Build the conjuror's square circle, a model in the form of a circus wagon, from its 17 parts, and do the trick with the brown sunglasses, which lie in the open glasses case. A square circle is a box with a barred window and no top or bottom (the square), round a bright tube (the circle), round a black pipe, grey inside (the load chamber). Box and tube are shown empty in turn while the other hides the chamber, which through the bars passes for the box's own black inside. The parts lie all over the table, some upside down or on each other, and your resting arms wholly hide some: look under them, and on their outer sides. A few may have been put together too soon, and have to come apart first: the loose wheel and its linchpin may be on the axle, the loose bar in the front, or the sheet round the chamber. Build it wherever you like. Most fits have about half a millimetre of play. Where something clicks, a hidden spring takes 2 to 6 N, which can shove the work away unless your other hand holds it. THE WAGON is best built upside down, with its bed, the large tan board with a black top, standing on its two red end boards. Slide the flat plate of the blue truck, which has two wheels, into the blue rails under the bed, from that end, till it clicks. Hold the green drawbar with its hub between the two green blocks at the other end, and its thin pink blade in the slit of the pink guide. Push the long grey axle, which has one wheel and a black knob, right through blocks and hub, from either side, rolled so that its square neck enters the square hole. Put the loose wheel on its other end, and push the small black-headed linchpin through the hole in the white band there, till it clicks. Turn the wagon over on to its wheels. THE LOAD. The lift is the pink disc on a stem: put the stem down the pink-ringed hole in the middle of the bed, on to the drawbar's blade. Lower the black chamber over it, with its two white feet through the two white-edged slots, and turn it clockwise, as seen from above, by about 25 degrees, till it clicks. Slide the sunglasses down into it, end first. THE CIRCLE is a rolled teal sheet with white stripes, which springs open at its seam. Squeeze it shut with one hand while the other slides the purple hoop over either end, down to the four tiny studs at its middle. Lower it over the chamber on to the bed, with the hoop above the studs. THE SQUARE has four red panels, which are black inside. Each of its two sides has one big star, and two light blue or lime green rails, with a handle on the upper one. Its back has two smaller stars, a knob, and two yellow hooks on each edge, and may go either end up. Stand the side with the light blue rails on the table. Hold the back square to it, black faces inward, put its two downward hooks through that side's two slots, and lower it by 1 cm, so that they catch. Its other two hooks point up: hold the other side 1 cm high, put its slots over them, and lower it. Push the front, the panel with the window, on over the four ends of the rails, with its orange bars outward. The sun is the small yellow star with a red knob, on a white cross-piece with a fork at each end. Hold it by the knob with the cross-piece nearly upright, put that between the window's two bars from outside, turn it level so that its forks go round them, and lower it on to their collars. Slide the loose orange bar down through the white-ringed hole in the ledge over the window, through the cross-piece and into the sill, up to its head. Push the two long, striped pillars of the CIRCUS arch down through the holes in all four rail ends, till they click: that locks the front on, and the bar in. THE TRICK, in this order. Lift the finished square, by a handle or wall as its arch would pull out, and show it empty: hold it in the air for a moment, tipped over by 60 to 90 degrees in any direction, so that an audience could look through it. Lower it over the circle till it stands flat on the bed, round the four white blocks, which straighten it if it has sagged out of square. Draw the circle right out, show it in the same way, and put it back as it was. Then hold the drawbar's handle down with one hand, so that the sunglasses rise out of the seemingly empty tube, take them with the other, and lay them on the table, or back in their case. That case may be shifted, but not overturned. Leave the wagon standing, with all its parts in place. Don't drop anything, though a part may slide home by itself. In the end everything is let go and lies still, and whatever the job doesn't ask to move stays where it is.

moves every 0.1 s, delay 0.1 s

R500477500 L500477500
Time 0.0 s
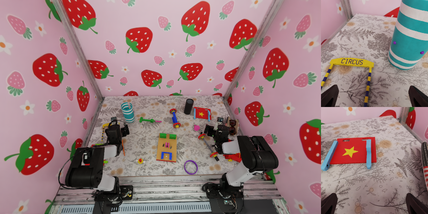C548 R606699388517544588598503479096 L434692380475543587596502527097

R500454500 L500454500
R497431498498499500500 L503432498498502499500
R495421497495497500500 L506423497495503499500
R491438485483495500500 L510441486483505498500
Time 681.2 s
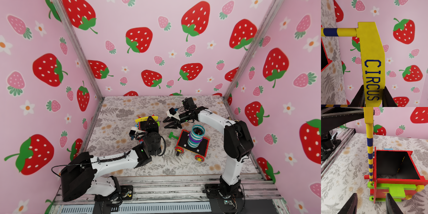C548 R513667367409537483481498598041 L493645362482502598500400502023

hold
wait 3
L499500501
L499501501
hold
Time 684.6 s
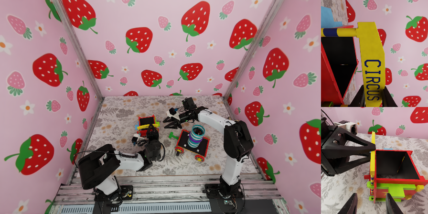C548 R513667367409537483481498598041 L493666363482503598503400504023

L500512498502500497490
L500509498501500497490
L500504499
L500503499
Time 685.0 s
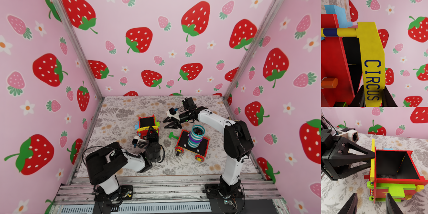C548 R513667367409537483481498598041 L493670363482503598503400503023

L500506499
L500510499
L501510499
L501508499
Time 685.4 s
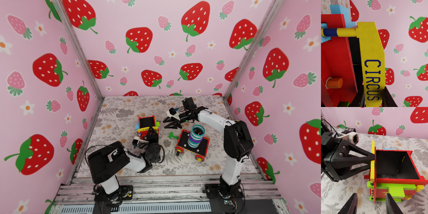C548 R513667367409537483481498598041 L493673363482503598503400503023

L501504499
L500501498
hold
hold
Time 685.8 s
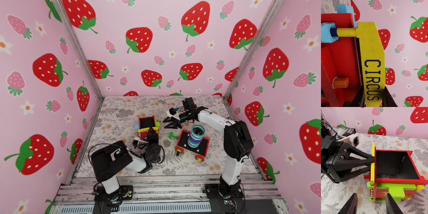C548 R513667367409537483481498598041 L493673363482502598502400503023

hold
L500502498501500499490
L500504498502500499490
L500506498
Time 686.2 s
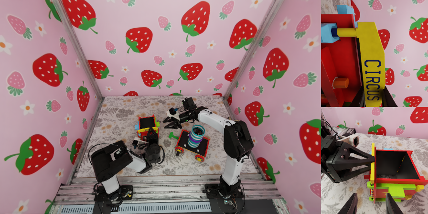C548 R513667367409537483481498598041 L493674363482502598501400502023

L500506498
L500504499
L500505499
L500504499
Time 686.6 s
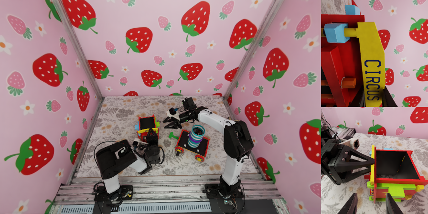C548 R513667367409537483481498598041 L493675362482501598500400501023

L500504499
L500504499
L500504499
L500504499
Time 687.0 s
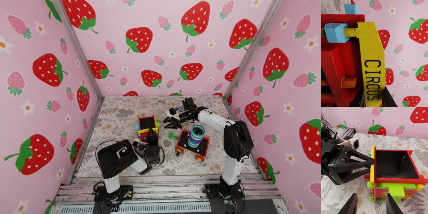C548 R513667367409537483481498598041 L493676362482500598500400500023

L500504499
L500504499
L500504499
L500504499
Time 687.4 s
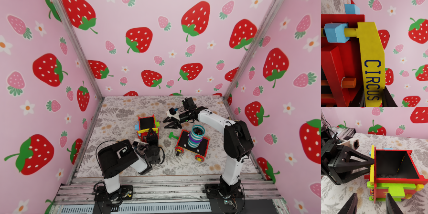C548 R513667367409537483481498598041 L493676362482500598500400500023

L500503499
L500503499
L500503500
L500503500
L500503499
L500502500
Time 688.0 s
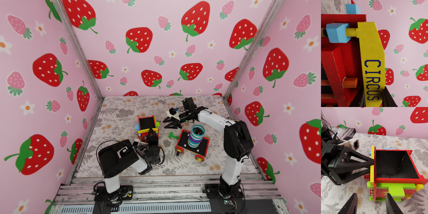C548 R513667367409537483481498598041 L493676362482500598501400500023

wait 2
L500501500500500500515
L500501500500500500515
L500501500500500500513
L500497500
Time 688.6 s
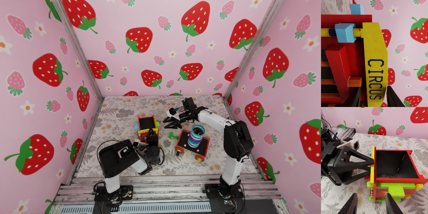C548 R513667367409537483481498598041 L493678362483501598501400501036

L500494501
L500494501
L501494497
L502493493
L503494488
L501494486
